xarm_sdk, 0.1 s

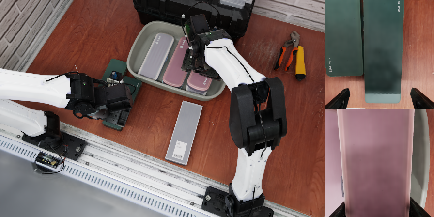R 375 -78 95, 32 -2 -95, -2 -100 2, 74. L 144 155 65, 33 1 -94, 1 -100 0, 86. Camera -142 -123 898, 38 14 -91, 35 -94 0
right.set_servo_cartesian([375.4, -78.2, 95.4, 179.0, -18.7, -0.6])
right.set_gripper_position(722)
left.set_servo_cartesian([144.2, 155.2, 65.3, -179.7, -19.5, 0.3])
left.set_gripper_position(838)

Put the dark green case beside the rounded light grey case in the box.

right.set_servo_cartesian([380.8, -75.1, 90.8, 179.5, -19.2, -0.4])
right.set_gripper_position(605)
left.set_servo_cartesian([144.1, 150.7, 58.5, -179.8, -19.5, 0.2])
left.set_gripper_position(846)
